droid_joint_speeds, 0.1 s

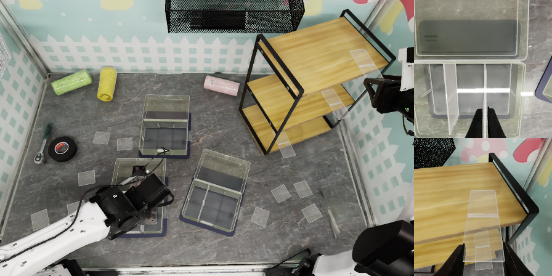R joints -33 93 96 -35 -39 -22, 433 -455 349, 89 18 -41, 20 -98 0, 43. L joints -50 77 49 -52 -12 -48, 186 141 81, 27 1 -96, 1 -100 -1, 7. Camera -5 -3 863, 47 -5 -88, -2 -100 4

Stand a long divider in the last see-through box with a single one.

[0.00, 0.00, 0.00, 0.00, 0.00, 0.00, 1.00, 0.02, 0.02, -0.05, 0.08, 0.00, 0.02, 1.00]
